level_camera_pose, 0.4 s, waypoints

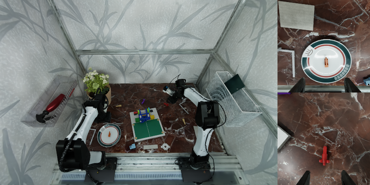R 261 803 594, -32 89 31, 63 -4 77, 47. L -243 748 369, 1 99 14, 100 -1 1, 59. Camera 902, 0 77 64, 100 1 0
R565701398468589531563496577047 L439687342501599514600499501059

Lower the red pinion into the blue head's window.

R568711396475594524568499573047
